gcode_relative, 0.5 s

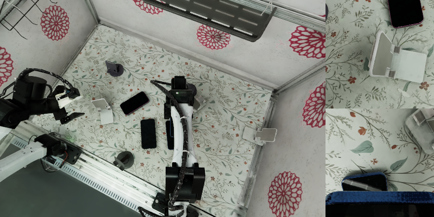R 377 -144 121, 10 -3 -99, 40 -91 7, 71. L 216 258 186, 50 -26 -82, -64 -76 -15, 92. Camera 161 -170 853, 27 13 -95, 43 -90 0

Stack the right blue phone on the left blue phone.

T1 G91 G1 X-17.1 Y-1.2 Z-29.3 A-1.4 B6.9 C2.5 S55.6
T2 G91 G1 X0.0 Y0.0 Z0.0 A0.0 B0.0 C0.0 S93.2
